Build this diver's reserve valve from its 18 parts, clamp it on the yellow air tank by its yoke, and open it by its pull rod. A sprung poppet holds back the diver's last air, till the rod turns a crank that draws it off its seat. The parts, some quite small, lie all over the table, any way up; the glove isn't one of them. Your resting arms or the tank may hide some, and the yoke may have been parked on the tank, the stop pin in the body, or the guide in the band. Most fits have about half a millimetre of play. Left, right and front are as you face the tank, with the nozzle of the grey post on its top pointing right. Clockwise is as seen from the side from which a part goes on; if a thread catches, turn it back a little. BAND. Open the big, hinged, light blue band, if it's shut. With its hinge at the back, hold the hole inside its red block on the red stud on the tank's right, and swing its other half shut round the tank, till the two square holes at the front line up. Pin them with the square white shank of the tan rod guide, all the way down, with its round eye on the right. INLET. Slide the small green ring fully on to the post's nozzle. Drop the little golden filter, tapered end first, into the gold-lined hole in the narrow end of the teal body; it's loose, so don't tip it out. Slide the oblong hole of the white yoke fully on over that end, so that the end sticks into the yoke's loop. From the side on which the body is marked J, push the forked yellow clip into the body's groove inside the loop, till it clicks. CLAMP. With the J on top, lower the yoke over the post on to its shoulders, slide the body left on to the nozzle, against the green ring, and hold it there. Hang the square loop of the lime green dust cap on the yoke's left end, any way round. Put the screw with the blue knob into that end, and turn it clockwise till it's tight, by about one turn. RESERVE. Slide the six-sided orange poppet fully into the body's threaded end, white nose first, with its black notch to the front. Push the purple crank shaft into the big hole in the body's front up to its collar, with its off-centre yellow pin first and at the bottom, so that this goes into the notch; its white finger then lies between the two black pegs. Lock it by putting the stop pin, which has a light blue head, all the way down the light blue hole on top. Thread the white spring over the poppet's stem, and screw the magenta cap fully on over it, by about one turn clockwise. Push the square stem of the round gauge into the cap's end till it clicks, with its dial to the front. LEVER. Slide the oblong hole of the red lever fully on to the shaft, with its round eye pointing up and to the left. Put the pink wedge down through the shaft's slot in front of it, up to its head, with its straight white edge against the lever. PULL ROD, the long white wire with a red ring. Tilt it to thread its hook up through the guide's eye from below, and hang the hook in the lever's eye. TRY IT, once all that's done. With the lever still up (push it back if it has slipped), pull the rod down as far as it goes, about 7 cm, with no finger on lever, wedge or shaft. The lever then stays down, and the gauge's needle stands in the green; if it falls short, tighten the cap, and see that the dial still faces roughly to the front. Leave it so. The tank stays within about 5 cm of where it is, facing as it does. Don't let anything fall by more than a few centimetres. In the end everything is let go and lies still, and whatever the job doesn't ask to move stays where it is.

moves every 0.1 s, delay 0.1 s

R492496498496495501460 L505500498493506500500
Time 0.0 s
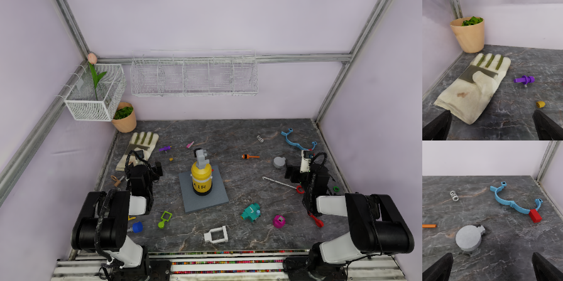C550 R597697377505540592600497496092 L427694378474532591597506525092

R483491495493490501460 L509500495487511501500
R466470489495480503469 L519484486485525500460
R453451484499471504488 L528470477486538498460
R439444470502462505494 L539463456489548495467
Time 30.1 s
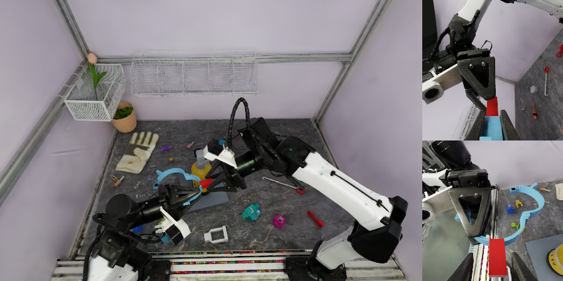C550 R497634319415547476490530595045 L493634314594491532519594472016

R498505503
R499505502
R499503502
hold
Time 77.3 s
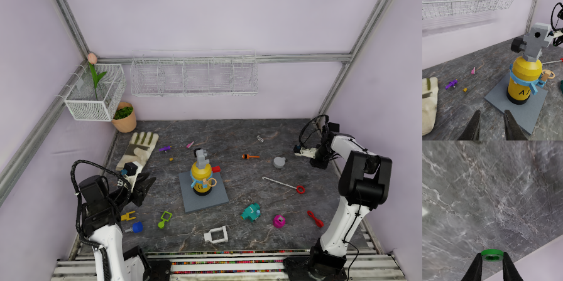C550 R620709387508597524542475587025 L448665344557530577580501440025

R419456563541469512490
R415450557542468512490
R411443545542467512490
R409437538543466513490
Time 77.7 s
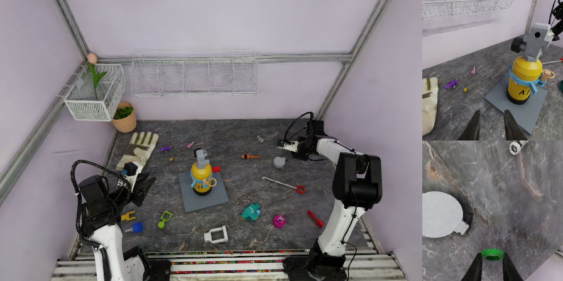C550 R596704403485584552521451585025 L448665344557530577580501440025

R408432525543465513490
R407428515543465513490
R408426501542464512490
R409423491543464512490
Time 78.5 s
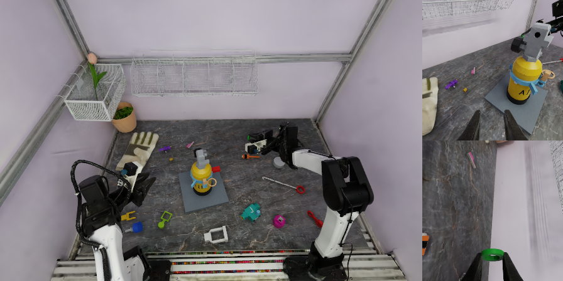C550 R541681403428535560491410543025 L448665344557530577580501440025

R431431438542465511490
R437435431541465511490
R447442429538468511490
R454448429535471511490
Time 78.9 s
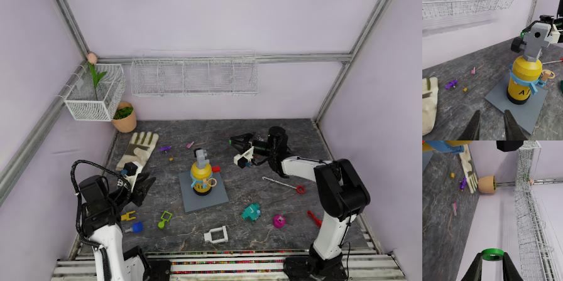C550 R519669386408513537491401510025 L448665344557530577580501440025

R465456439529477510490
R474463449525482509490
R481468462520488507490
R484472469516491506490
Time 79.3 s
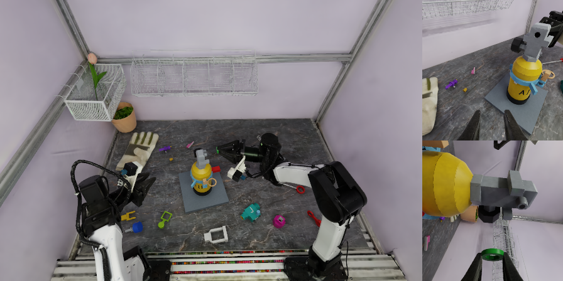C550 R506662370401501516498401488025 L448665344557530577580501440025

R485473473513493506490
R485473476511494506490
R491475482510496505490
R496477488509498505490
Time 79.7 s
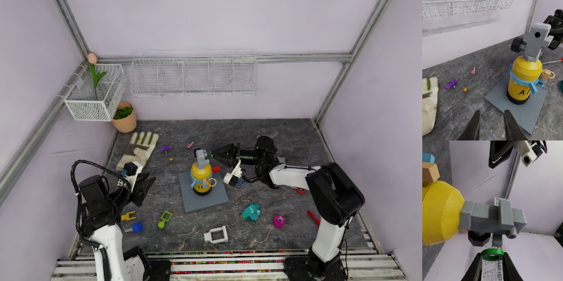C550 R500660363400498508501402482025 L448665344557530577580501440025

R500477493508499505490
R501477494508499505490
R501478494508499505490
R501478494508499505490
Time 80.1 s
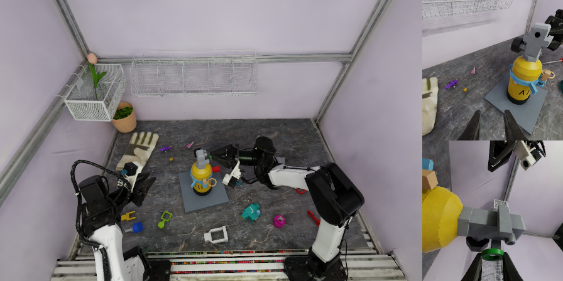C550 R500660362400497507501402481025 L448665344557530577580501440025

R501480494507500504490
R500485495504500503490
R500493497
hold
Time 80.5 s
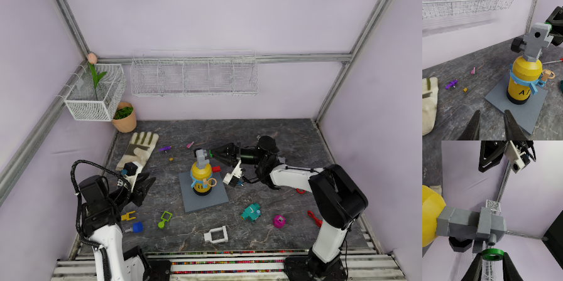C550 R500654361400493505505404474025 L448665344557530577580501440025

R500504502
R500505502
R500505502
R500504502
R500504502
R500504502
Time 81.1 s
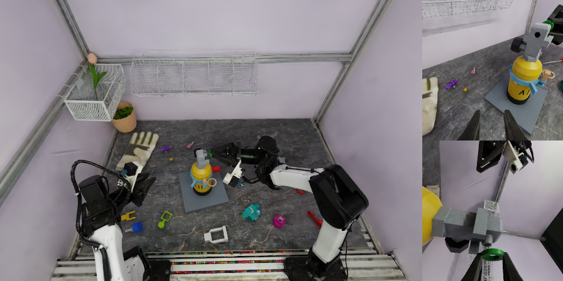C550 R500653360400492505506404474025 L448665344557530577580501440025

R500504502
R500504502
R500504501
R500504501
R500504501
R500503501
R500503501
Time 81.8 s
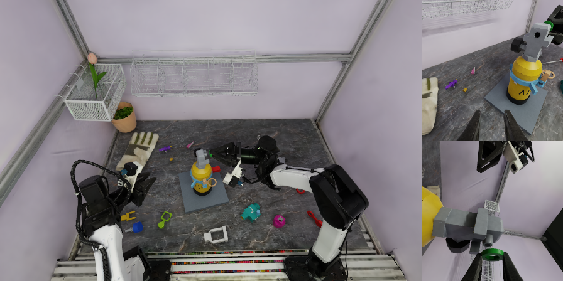C550 R500653360400493505506403474025 L448665344557530577580501440025

R500503501
R500503501
R498503501
R496503501500500501490
R495504501
R493502500500500502490
R494497498502500503490
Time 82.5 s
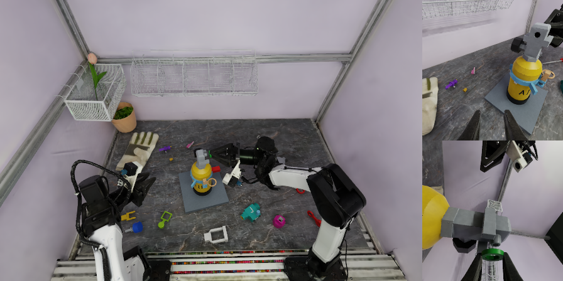C550 R499656361400494506505403477025 L448665344557530577580501440025

R496494498503500503490
R498492498503500503490
R499493498503500502490
R498494498503499502490
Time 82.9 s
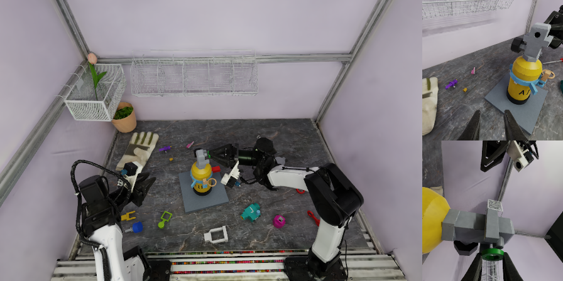C550 R499656361400493507505403477025 L448665344557530577580501440025

R498495498503499502490
R498495498
R499496498
R499497499
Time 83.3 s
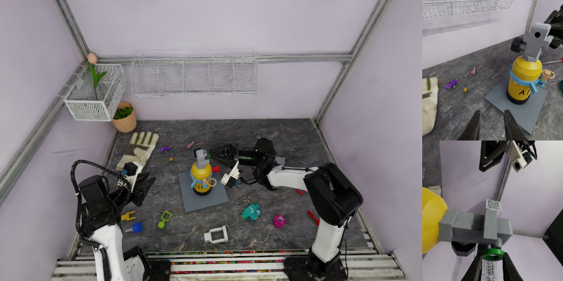C550 R498656361401492506507403476025 L448665344557530577580501440025

R500498500
hold
hold
hold
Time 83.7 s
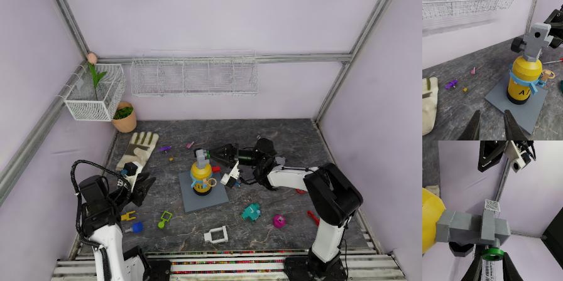C550 R498655361401491506507403475025 L448665344557530577580501440025

R498499500500499499490
R497498499
R496499498
R495501497
R495502498
R494502499
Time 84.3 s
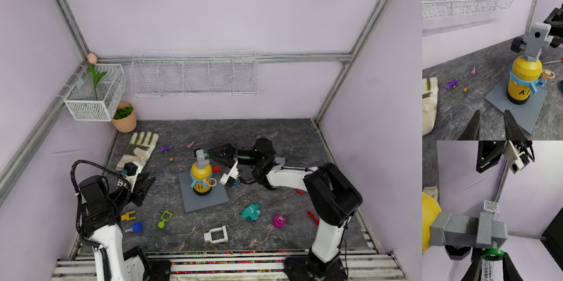C550 R497654361401491505508404475025 L448665344557530577580501440025

R493501499
R491501498
R493500498
R496500499
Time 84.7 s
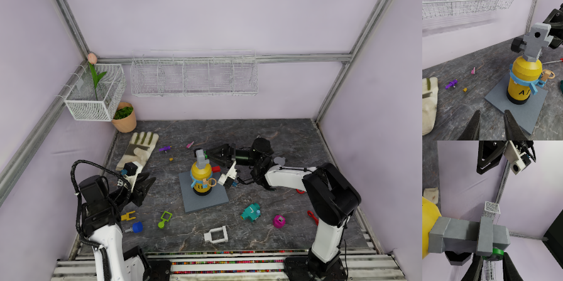C550 R495655360400491505507403476025 L448665344557530577580501440025

R498500500
hold
hold
hold
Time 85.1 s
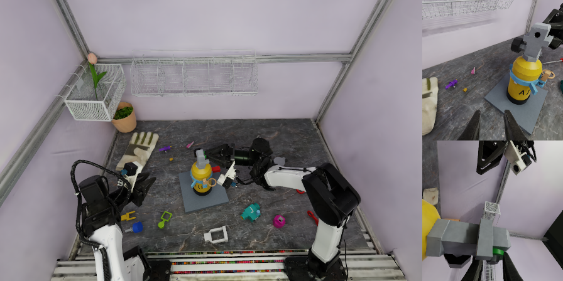C550 R495655360400492505507403475025 L448665344557530577580501440025

hold
hold
R500500500500500499516
R500500500500500499516
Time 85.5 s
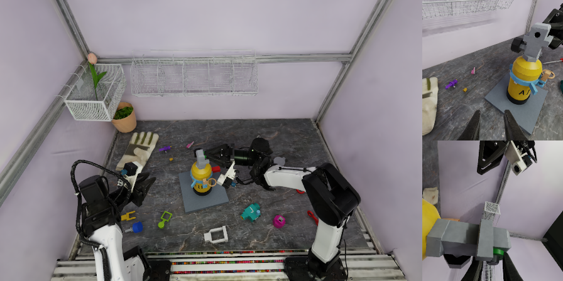C550 R495655360400492505507404474025 L448665344557530577580501440025

R500500500500500499514
hold
hold
hold
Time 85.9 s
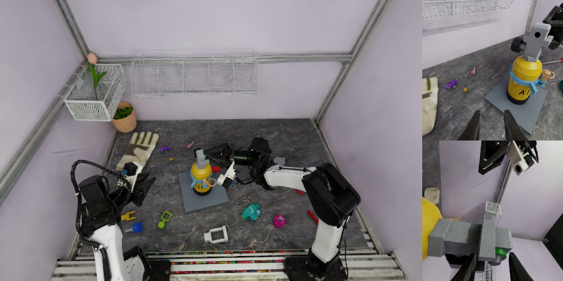C550 R494655360400493505506403475040 L448665344557530577580501440025

R514503498497499500500
R528509497494499499500
R532512505488503495500
R531509514484509491500
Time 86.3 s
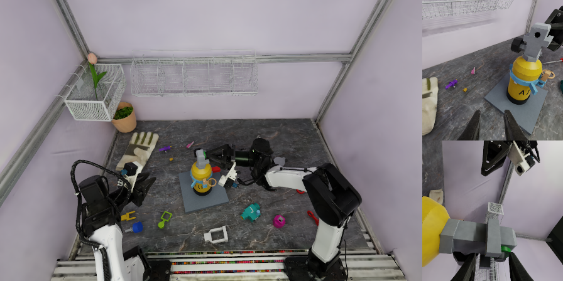C550 R497658360400495505504402479040 L448665344557530577580501440025

R522510511478511486500
R517519506472513481500
R517530498469513477540
R520537492469514475540
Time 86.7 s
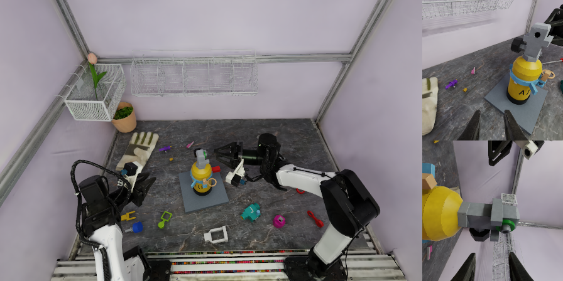C550 R504659363402509515491400498049 L448665344557530577580501440025

R524547482469512473521
R528554474470511473500
R534560466469511470500
R539564458467511468500
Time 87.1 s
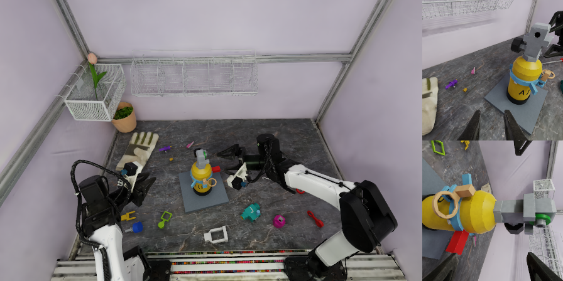C550 R510669358410537521469409528080 L448665344557530577580501440025

R547569448466511464500
R553572441465511462500
R553564442468512461500
R552554446471512461500
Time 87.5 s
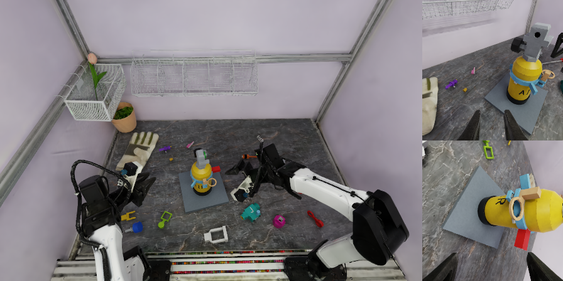C550 R521685345429569513447435555080 L448665344557530577580501440025

R548541455476513463500
R546531463480514464500
R541520473486514467500
R538515479489514468500
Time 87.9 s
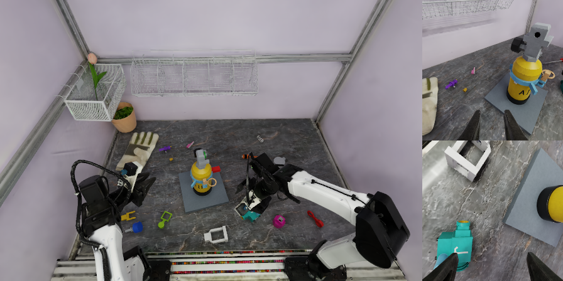C550 R533696332459591502436470571080 L448665344557530577580501440025

R533514485492514470500
R530514489494513471500
R523516494497511476500
R518517497499509480500
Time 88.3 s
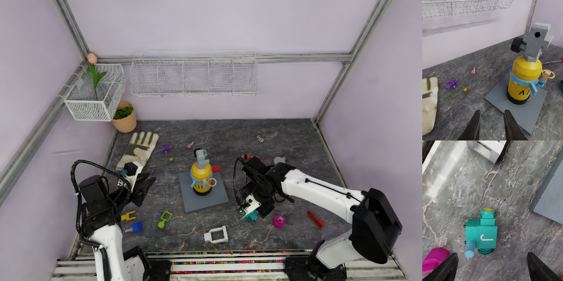C550 R539699329484599501438489578080 L448665344557530577580501440025

R515520497499507485500
R511521497498505489500
R509515498498504493500
R507512497498503495500
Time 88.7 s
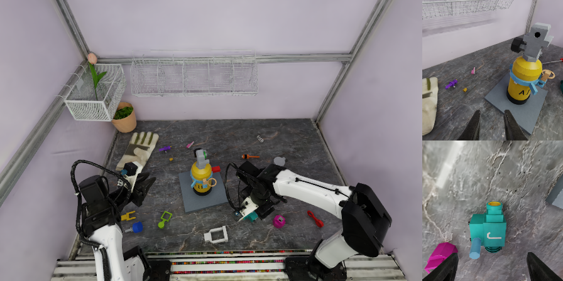C550 R542703329497600502441497581080 L448665344557530577580501440025

R506509496498502497500
R505508495497502497500
R505508494497502497500
R505508494496501497500
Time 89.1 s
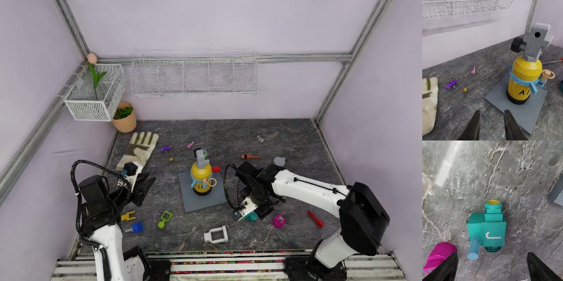C550 R542703330499600503442497581080 L448665344557530577580501440025

R505508494497501498500
R505506495497501498500
R504503496
hold
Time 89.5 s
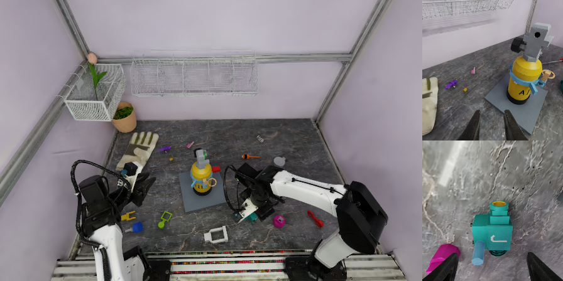C550 R543705329501600501443500582080 L448665344557530577580501440025

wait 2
R500508500
R499515500498501500500
R498520500
R497520502
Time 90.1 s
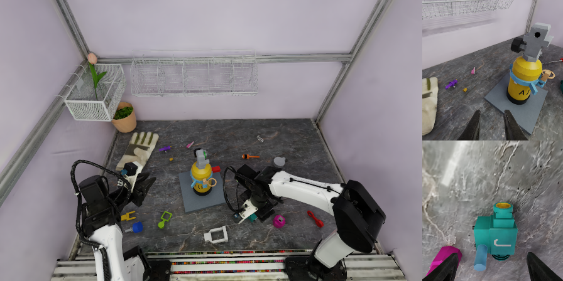C550 R544708328503600499443503582080 L448665344557530577580501440025

R495513504501500503500
R494510505501500504500
R494509505501500504500
R495510504501500503500
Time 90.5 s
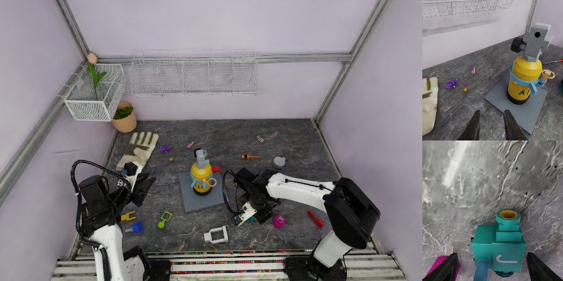C550 R544713328503600498443504582080 L448665344557530577580501440025

R496510503
R496509503
R496509503
R496507503
